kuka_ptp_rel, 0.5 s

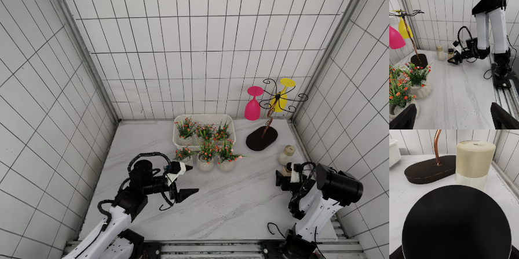R joints -27 113 10 83 -25 -7, 332 -394 36, 95 0 -33, 0 -100 -1, 86. L joints -24 48 32 1 49 11, 192 72 260, 24 -95 -19, -97 -24 0, 85. Camera -129 53 905, 66 1 -75, 0 -100 -2

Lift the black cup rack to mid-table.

R: PTP_REL {A1 2.18, A2 -35.10, A3 4.15, A4 -38.34, A5 2.39, A6 1.38}
R: GRIP(86.2)
L: GRIP(86.3)
